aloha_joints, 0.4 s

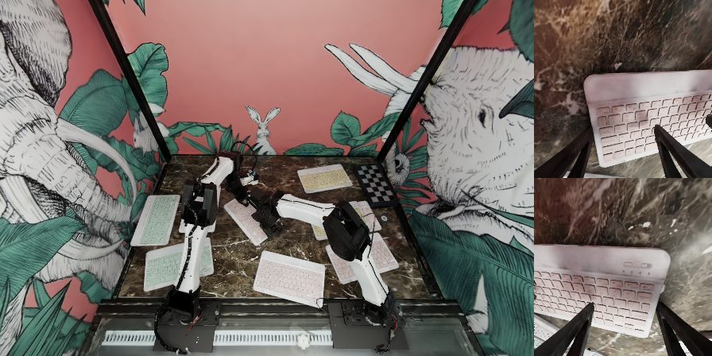R joints 51 128 99 -49 2 100, 308 57 21, 16 13 -98, -76 -62 -20, 80. L joints -11 143 124 -75 12 38, 446 166 22, -11 -21 -97, -75 -62 22, 77. Camera -132 60 869, 64 -1 -77, 0 -100 1
[-0.191, 2.490, 2.159, -1.307, 0.217, 0.665, 0.85, 0.895, 2.233, 1.723, -0.853, 0.040, 1.744, 0.87]

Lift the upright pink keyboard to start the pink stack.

[-0.213, 2.466, 2.290, -1.512, 0.303, 0.523, 0.85, 0.845, 2.178, 1.816, -0.927, -0.003, 1.557, 0.88]
